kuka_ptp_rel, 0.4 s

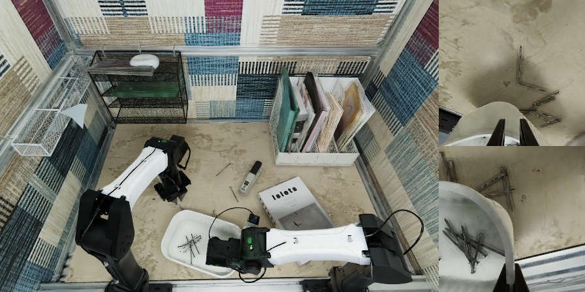R joints 83 95 70 -61 17 103, 90 -4 99, 28 4 -96, -34 -93 -13, 5. L joints -19 97 81 -78 6 -55, 264 193 123, -14 -7 -99, 59 -81 -3, 16. Camera -112 62 886, 62 -2 -78, -2 -100 0

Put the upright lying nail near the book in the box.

R: GRIP(0.0)
L: PTP_REL {A1 1.04, A2 4.95, A3 -6.72, A4 10.31, A5 0.53, A6 0.02}
L: GRIP(17.6)
